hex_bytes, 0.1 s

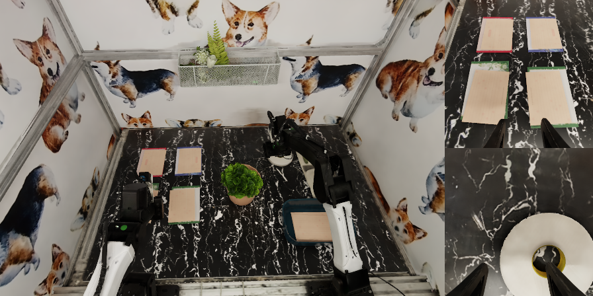R 227 856 684, -6 91 41, 99 0 16, 66. L -240 737 383, -2 69 72, 100 0 3, 41. Camera 894, 0 77 64, 100 1 0

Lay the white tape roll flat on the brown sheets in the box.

7F17F983D8008008004A88008008008008008008D2
